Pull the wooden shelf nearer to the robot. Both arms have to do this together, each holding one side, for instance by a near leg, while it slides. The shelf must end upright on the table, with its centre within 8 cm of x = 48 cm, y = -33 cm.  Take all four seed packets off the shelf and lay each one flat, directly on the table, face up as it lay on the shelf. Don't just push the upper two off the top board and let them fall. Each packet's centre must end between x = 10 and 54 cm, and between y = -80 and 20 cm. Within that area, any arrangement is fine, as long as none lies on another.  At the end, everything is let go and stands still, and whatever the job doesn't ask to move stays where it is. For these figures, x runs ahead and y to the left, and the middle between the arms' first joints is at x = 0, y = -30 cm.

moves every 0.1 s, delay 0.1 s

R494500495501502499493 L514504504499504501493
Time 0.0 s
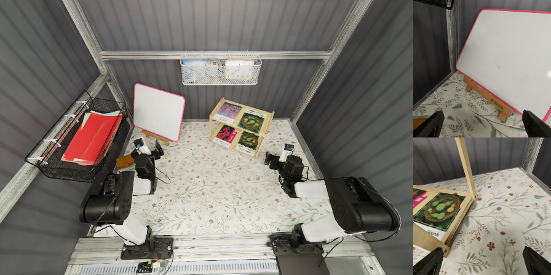C551 R592678365509539592598512485091 L420660370471508595595489530091

R488501490502504498493 L529508508499508501493
R485501486503505497500 L539511511498511502500
R487497487505508498493 L542510513499513503492
R490493491507510498493 L541505515501513503492
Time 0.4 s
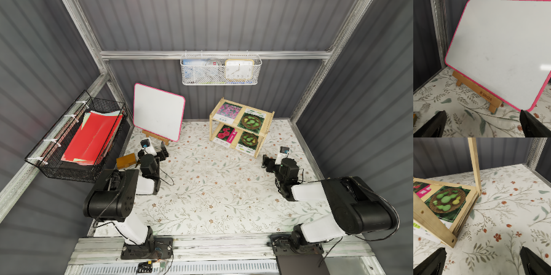C551 R587680362510540591598509485083 L428665371479512597597491523083

R491491493508511498500 L542500517503513503500
R492494494507511498492 L544499517503514503492
R493497494506512498492 L545499516503514504492
R493498495506512498500 L543499516503514504500
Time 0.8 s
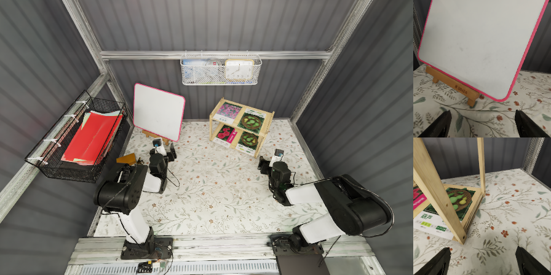C551 R581679359516535592598507481072 L441669375491515599599493510072

R492497496506512498492 L544501516503514503492
R492495498506512498492 L545502516502514503492
R492493500507512498500 L545502515502514503500
R491491502508512499493 L546503515502515503492
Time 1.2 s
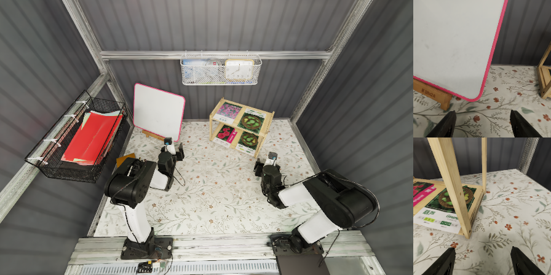C551 R575680357523533592597503475062 L455672379505516599600495496062

R490493501508512499493 L546506515501515503493
R490493501507511499500 L545508514500514503500
R489494501507511499492 L546509513500515504492
R490494501507511499492 L546510513499515504492
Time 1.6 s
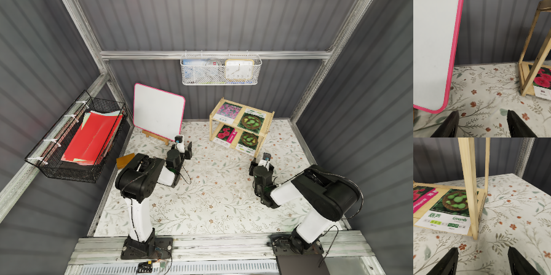C551 R570680357530528591595501469054 L468674383518516597598496482054

R490496500506511499500 L543511512499514504500
R495496500505509499500 L532509509499511503500
R497496500505509499492 L528509507499510503492
R498498499504508499492 L524507506499508503492
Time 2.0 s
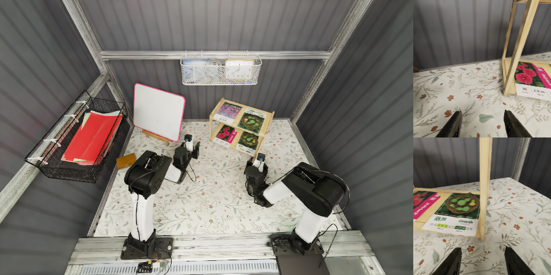C551 R566679358536523591593500463046 L480677386529517594596498470046

R495499499504507499500 L524506507500508502500
R495498500504506500500 L523506505500508502500
R497498500503505500500 L519505505500507502500
R498498500503505500500 L516505504500506502500
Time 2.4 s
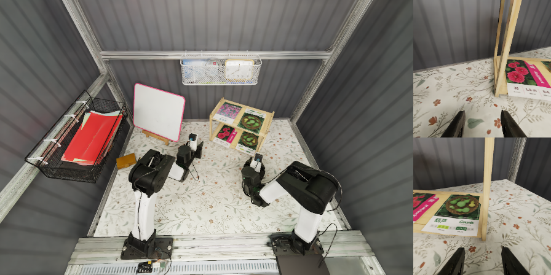C551 R564679358540520590591499460041 L485679388535519592594499465041

R498499499503504500500 L515503505500505502500
R497500499502504500500 L515503504500505502500
R497500499502504500500 L515503504500505502500
R497499500502504500500 L514504504501505502500
